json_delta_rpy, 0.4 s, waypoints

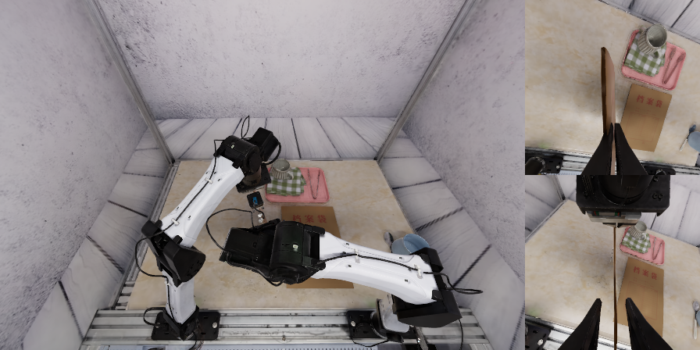R 191 57 299, 73 10 -68, 27 -95 16, 30. L 358 91 275, 39 -3 -92, 27 -95 14, 1. Camera -61 60 802, 66 0 -75, 0 -100 -1

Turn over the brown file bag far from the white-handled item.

{"right": {"position": {"x": -0.4, "y": -5.1, "z": -2.2}, "rotation": {"roll": -1.7, "pitch": 0.1, "yaw": 0.2}}, "left": {"position": {"x": 4.4, "y": 1.7, "z": 9.1}, "rotation": {"roll": -0.1, "pitch": -2.6, "yaw": 0.8}, "grip": 0.00}}
